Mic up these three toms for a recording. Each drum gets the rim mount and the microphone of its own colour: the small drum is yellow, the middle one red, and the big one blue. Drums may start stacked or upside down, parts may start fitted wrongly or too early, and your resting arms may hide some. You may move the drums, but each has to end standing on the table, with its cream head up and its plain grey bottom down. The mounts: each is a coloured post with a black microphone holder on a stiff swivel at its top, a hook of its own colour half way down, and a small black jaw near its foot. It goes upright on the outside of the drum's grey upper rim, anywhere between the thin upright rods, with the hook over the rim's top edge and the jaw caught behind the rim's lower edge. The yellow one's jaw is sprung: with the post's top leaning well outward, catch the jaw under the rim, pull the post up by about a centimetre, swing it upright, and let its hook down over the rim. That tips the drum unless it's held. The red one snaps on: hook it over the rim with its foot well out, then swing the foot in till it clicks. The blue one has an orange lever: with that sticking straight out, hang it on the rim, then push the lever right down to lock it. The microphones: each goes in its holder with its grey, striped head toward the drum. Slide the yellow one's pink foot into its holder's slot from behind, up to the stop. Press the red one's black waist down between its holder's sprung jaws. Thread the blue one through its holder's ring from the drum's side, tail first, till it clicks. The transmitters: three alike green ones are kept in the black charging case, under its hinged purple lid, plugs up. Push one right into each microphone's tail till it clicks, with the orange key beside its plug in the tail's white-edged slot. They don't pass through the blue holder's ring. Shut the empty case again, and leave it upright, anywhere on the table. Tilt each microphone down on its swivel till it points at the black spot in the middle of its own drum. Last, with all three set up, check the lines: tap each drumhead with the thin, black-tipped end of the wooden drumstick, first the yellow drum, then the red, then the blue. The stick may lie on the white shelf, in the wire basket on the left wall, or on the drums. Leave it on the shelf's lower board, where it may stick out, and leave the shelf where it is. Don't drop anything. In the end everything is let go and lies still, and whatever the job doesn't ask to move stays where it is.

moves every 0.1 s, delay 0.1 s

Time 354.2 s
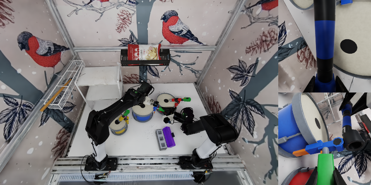C549 R544686370420513558513409538024 L506670382508580560463558427030

R501495506 L502502500
R500495505 L502499499
R500496504 L502498498
R500496503 L502496498
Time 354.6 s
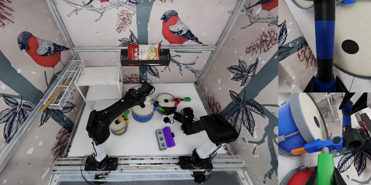C549 R544686371421512560514408537024 L507669382507579561464559428030

R500497502 L501496497
L500499496
L499500496
L500504496497499495490
